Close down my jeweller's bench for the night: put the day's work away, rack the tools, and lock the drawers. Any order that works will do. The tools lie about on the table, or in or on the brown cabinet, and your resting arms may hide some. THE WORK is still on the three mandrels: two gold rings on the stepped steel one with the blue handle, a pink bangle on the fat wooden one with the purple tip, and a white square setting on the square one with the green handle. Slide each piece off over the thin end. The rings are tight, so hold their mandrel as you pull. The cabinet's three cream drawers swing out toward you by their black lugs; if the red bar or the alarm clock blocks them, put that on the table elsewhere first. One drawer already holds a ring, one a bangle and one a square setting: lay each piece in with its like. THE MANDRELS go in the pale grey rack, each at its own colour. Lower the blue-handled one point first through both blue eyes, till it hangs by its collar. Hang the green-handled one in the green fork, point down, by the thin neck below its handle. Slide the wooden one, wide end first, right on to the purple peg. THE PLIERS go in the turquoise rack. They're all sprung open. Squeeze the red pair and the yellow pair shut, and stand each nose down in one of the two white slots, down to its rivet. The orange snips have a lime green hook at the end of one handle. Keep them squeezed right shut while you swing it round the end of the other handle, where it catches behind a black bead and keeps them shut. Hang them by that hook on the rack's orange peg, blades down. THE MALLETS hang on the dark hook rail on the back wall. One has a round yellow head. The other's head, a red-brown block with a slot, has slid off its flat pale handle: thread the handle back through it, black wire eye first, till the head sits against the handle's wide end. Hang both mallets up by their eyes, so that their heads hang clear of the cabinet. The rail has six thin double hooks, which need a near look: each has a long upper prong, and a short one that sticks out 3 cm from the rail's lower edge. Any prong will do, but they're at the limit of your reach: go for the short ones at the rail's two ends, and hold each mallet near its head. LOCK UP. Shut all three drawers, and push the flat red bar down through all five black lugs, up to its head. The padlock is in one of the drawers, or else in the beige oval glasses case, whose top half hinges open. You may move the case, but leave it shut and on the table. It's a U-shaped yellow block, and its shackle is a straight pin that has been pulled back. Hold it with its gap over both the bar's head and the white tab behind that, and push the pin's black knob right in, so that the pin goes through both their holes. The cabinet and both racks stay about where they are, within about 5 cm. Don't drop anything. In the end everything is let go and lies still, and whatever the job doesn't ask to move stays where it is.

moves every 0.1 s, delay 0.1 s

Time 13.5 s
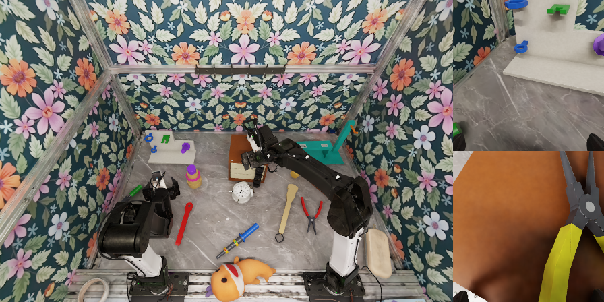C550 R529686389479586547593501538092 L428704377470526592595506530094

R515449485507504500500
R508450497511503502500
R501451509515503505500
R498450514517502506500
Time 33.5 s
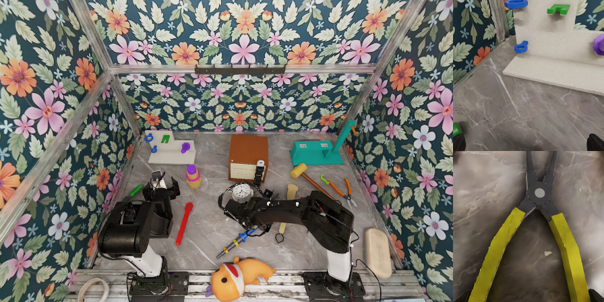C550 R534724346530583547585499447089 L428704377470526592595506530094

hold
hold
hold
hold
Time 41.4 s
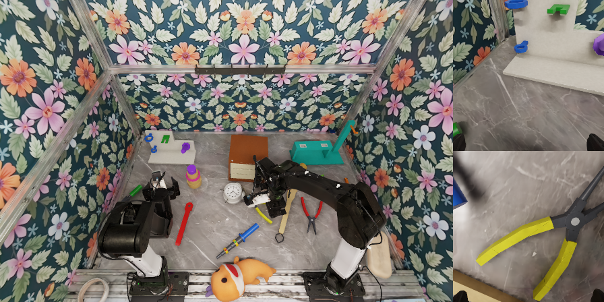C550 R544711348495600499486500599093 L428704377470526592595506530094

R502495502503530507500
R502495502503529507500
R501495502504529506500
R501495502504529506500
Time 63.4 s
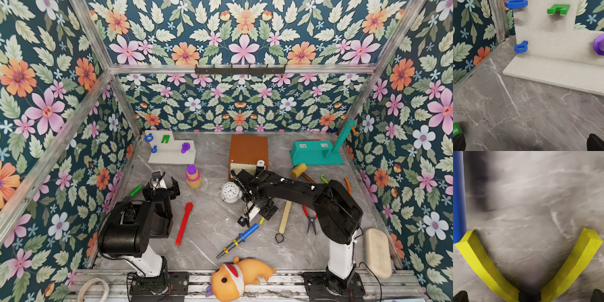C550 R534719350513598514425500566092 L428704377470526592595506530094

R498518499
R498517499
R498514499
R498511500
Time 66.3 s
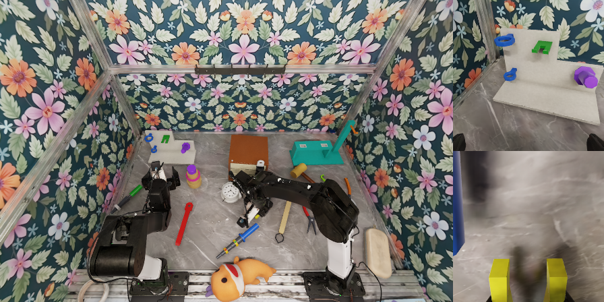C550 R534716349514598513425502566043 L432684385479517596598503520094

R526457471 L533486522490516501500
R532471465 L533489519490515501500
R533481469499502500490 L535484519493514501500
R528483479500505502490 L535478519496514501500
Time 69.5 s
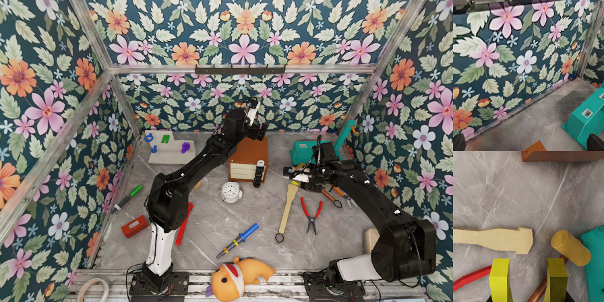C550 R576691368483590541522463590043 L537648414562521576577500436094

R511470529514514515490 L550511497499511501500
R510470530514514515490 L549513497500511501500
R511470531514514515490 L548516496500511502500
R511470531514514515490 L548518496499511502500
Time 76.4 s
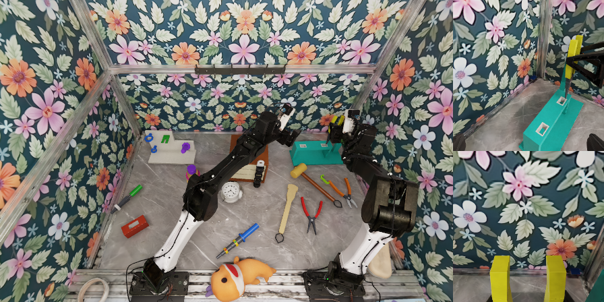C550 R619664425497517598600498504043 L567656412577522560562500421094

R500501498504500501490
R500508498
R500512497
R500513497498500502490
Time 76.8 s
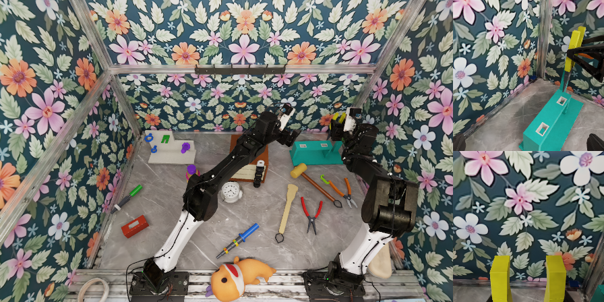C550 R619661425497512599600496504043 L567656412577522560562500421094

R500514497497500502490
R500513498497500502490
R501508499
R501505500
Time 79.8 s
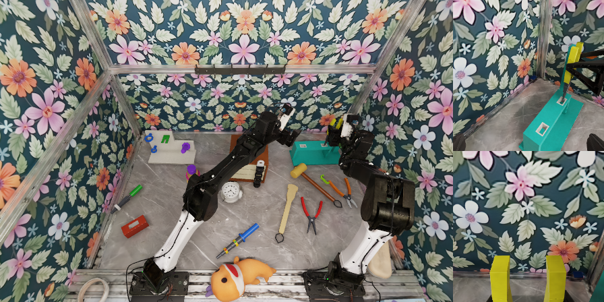C550 R618669424496514599600499504043 L567656412577522560562500421094

R501506502
R501504502
R501504503
R501505503
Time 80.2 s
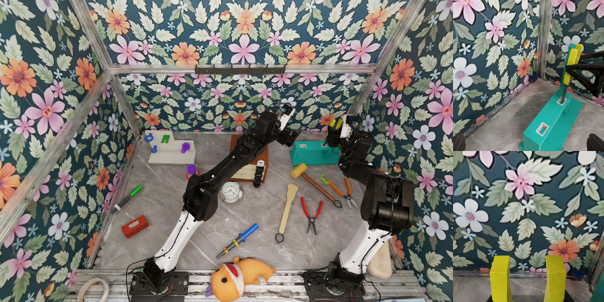C550 R618670424496513599600498504043 L567656412577522560562500421094

R501505502
R500503502
hold
hold
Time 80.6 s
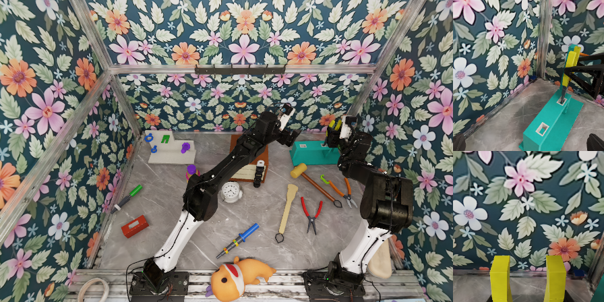C550 R619671425496513599600498504043 L567656412577522560562500421094

hold
hold
hold
R500506500
R500513500
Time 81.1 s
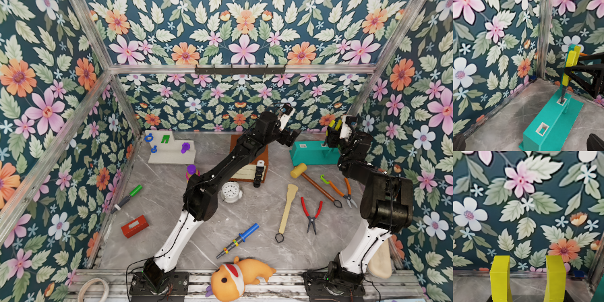C550 R619671425496513599600498504043 L567656412577522560562500421094

R500520500
R500525499
R500523499
R499517499
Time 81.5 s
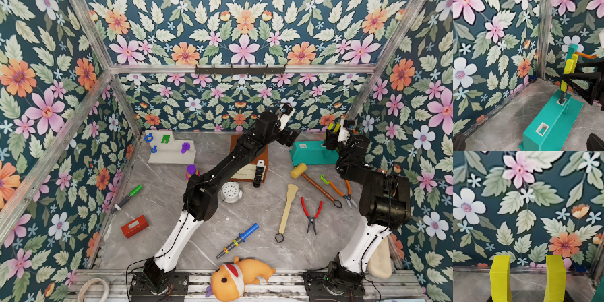C550 R619678425496514599600499504043 L567656412577522560562500421094

R499510500
R499505500
R499505500
R499507499
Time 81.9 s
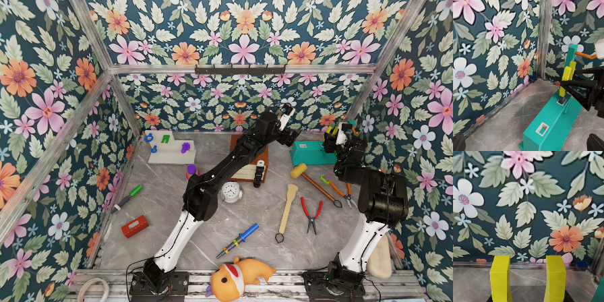C550 R619681425496513599600499504043 L567656412577522560562500421094

R499510499
R499513499
R499512499
R499510499
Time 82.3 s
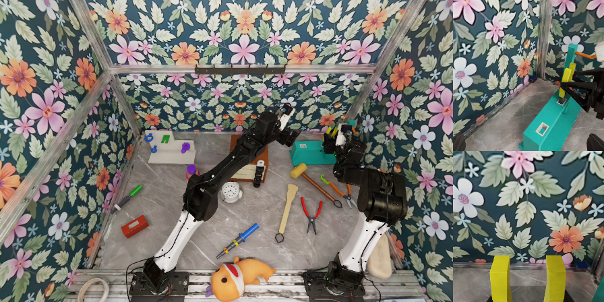C550 R619682425496511599600498504043 L567656412577522560562500421094

R499510500
R499510500
R499510500
R499510500
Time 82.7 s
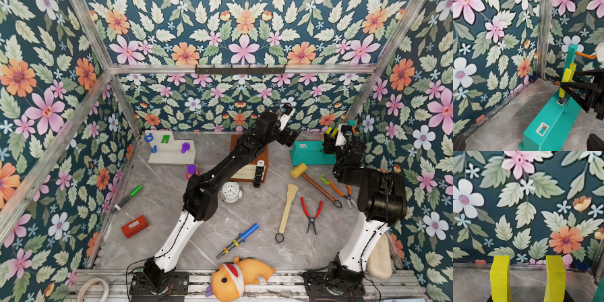C550 R619682425496511599600498504043 L567656412577522560562500421094

R499510500
R498510500
R498510500
R498510500
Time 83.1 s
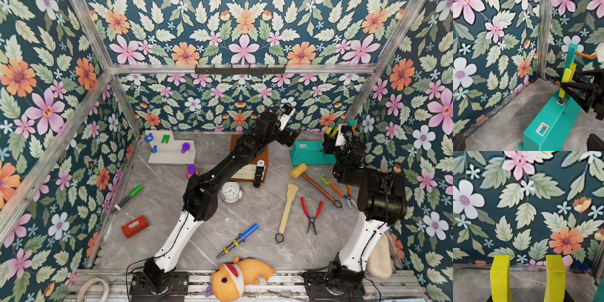C550 R619682425496510599600498504043 L567656412577522560562500421094

R499510500
R499509499
R499510499
R499510499
R500506499
R501502498
R501499497
R500496497
R500499497
R500502497
R500502497
R500505497
R500508497
R501509497
R501509497
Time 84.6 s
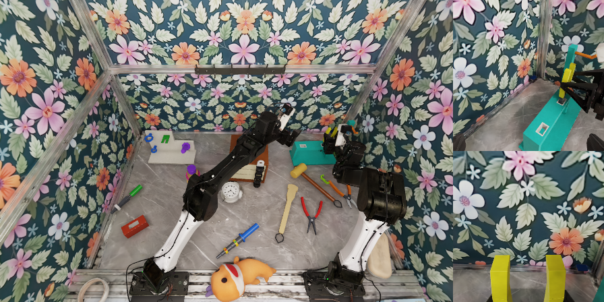C550 R619683425496510599600498504043 L567656412577522560562500421094

R500507498
R501494498
R501489498
R501489498
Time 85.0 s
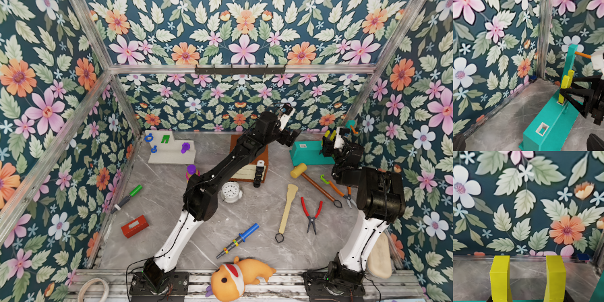C550 R619687425496514599600499504043 L567656412577522560562500421094

R500489498
R501489498
R500490498
R500490498
R500490498
R500490498
R500490499
R500491499
R500491500503500499490
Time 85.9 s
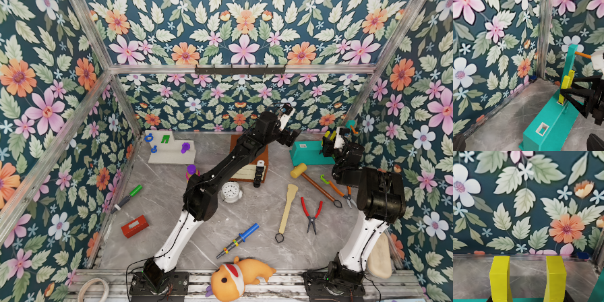C550 R619687424497515599600499504043 L567656412577522560562500421094

R499491500503500499490
R499491500503500499490
R500491500503500499490
R501491501503500499490
R500492501503500499490
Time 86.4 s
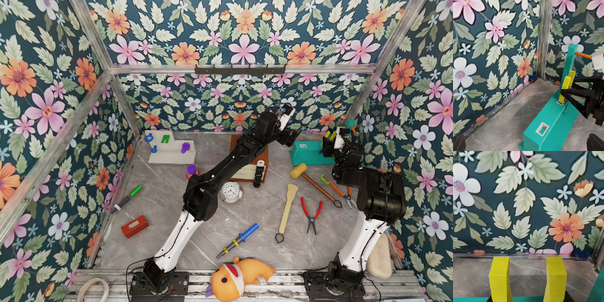C550 R619687424497515599600499503043 L567656412577522560562500421094

R500492501503500499490
R501497502
R502503502
R502505502
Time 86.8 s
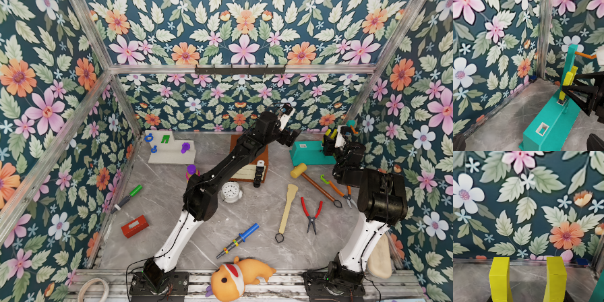C550 R618683424496512599600498504043 L567656412577522560562500421094

R502506502
R502505502
R502505502
R501505502
R501505502
R501505502
R501505502
R501505501
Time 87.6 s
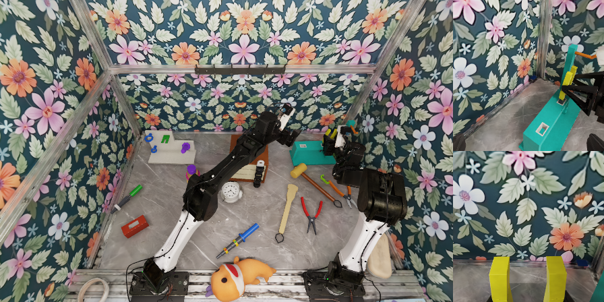C550 R618684424496512599600498504043 L567656412577522560562500421094

R501504501
R501503501
hold
R500497500
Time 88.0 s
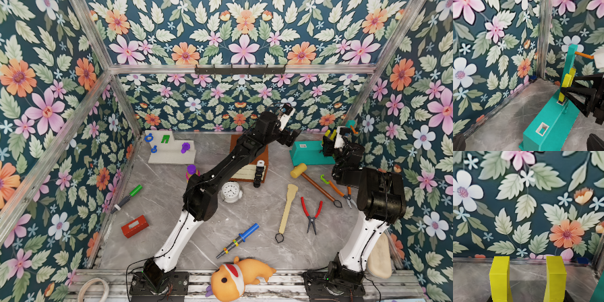C550 R619686424496513599600498504043 L567656412577522560562500421094

R500496500
R500497500
R500497500500500501540
R500496500500500500540
R500496500500500500540
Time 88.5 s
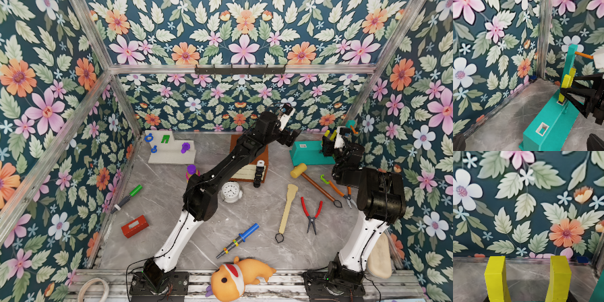C550 R619686424496513599600498504079 L567656412577522560562500421094

R500496500501500500514
R499498499500500500509
R499498499
R499498499
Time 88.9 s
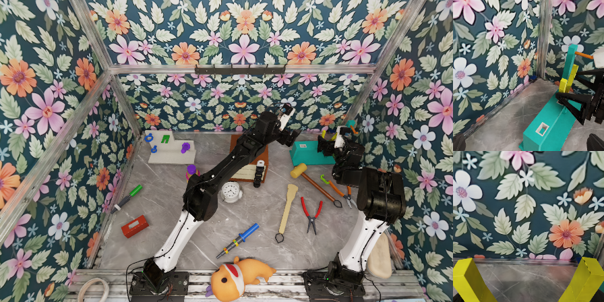C550 R619685424496513599600498504092 L567656412577522560562500421094

R500498499
R499497499
R500496484
R501495469
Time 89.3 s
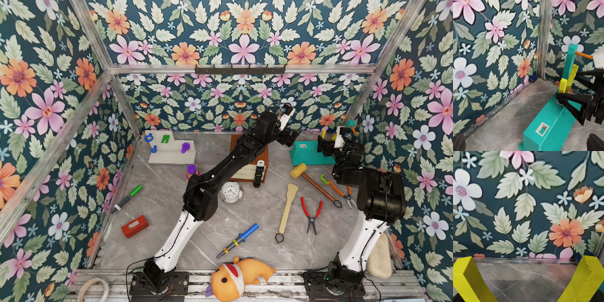C550 R619685424496513599600498504092 L567656412577522560562500421094

R501497467
R500500467498500501500
R499503467494500501500
R493512465486500502500
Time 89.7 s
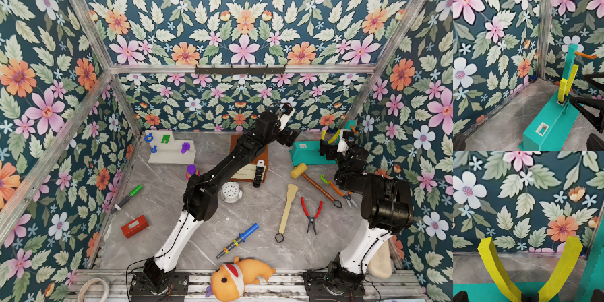C550 R618683414498515599600499502092 L567656412577522560562500421094

R488517467480501502500
R487524469475502503500
R487536468471503503500
R485545467467503504500
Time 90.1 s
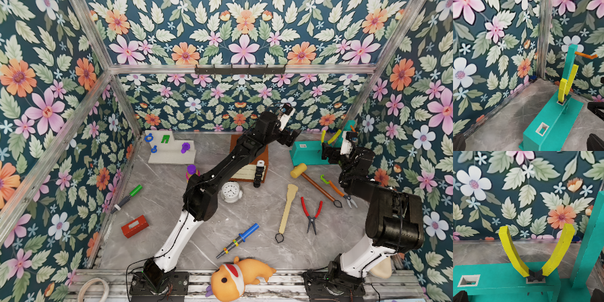C550 R615679405499528596600501501092 L567656412577522560562500421094

R485548466466503504500
R486544465466503503500
R487535466468503503500
R487528466469503502500
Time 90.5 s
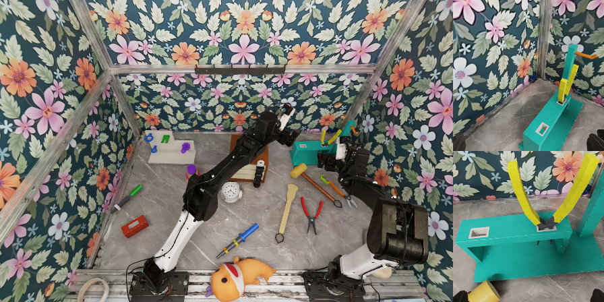C550 R611689396500555584600505497092 L567656412577522560562500421094

R487527465470503502500
R486528463469503503500
R486529462469504504500
R486527461469505504500
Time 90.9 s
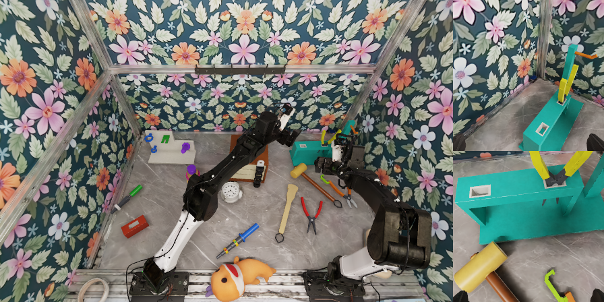C550 R606693388501574567600505494092 L567656412577522560562500421094

R486527461469505504500
R486528460468505504500
R487531459467505504500
R487533458466505504500
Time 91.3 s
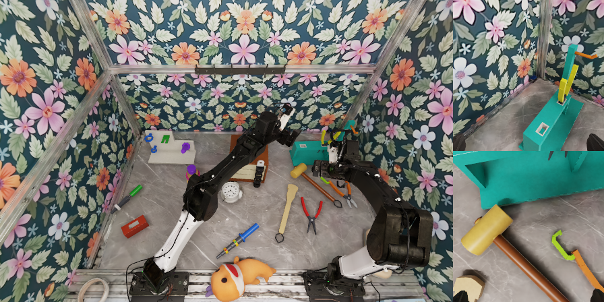C550 R602695379501588548599505489092 L567656412577522560562500421094

R486533457466505503500
R486530457466505503500
R486527457466505503500
R487525458468505503500
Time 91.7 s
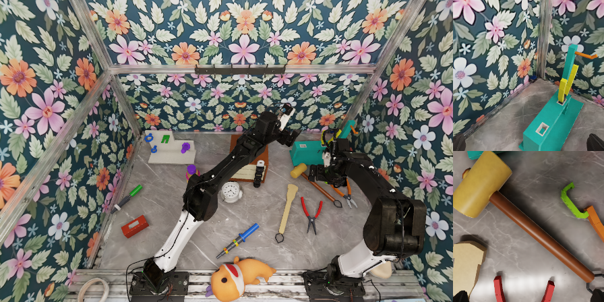C550 R598701371499597523599505484092 L567656412577522560562500421094

R488523460471504503500
R490520463474503502500
R493516472480503502500
R493513476482502502500
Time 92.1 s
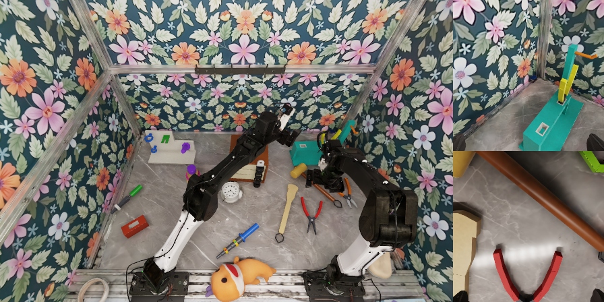C550 R595704363498600504598503480092 L567656412577522560562500421094

R494512478483502502500
R493512479484502502500
R493513479484502502500
R492513478484501502500
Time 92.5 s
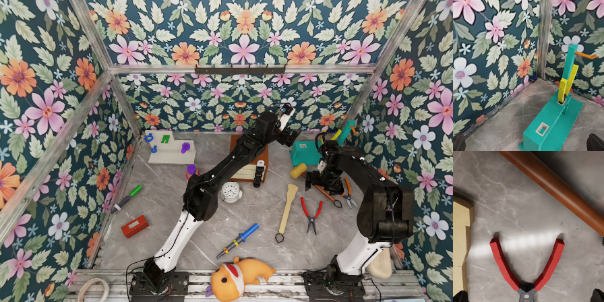C550 R595705360497600496598502478092 L567656412577522560562500421094

R492513479484501502500
R493511481485501502500
R495510483487501502500
R496508485489501502500
